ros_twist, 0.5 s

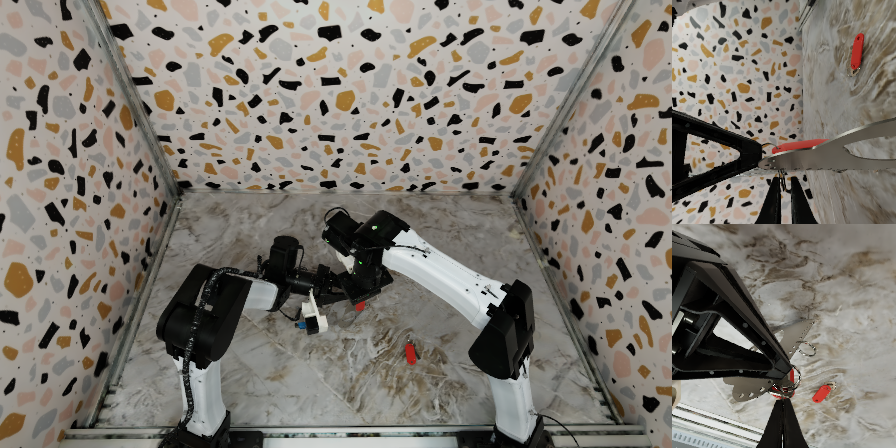R 277 -2 156, 8 2 -100, 45 -89 2, 2. L 298 17 128, -18 -98 -8, 4 8 -100, 8. Camera -115 75 875, 64 -2 -77, -1 -100 2

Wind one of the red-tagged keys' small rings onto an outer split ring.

right_twist: {linear: {x: -0.002, y: 0.000, z: 0.000}, angular: {x: 0.00, y: 0.01, z: 0.01}}
right_gripper: {position: 0.000}
left_twist: {linear: {x: 0.001, y: 0.000, z: -0.001}, angular: {x: 0.00, y: 0.00, z: 0.00}}
left_gripper: {position: 0.007}
